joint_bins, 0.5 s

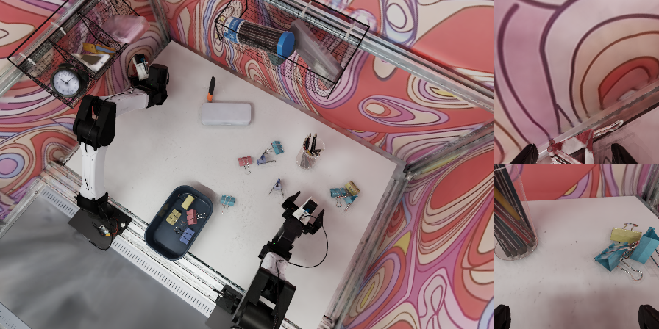R joints 3 98 24 53 10 3, 408 -309 72, 93 -12 -34, -13 -99 1, 94. L joints 10 137 91 1 -61 -16, 498 539 47, 18 91 -36, 86 -32 -39, 52. Camera 156 -215 1037, 26 16 -95, 53 -85 0

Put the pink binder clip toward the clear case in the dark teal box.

128 128 128 128 128 128 255 127 125 127 124 127 125 0
